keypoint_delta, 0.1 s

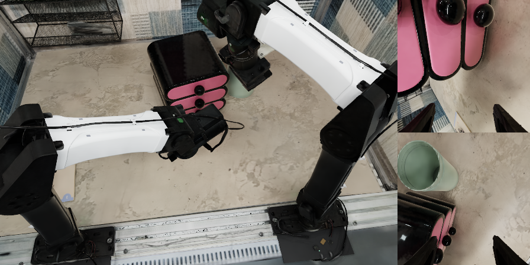R 115 481 454, 20 92 33, 57 17 -80, 69. L -77 599 384, -25 65 71, 24 76 -61, 70. Camera 714, 0 86 51, 100 0 0

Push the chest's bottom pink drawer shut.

R499502500498500503504500496 L495502490492500497497500499
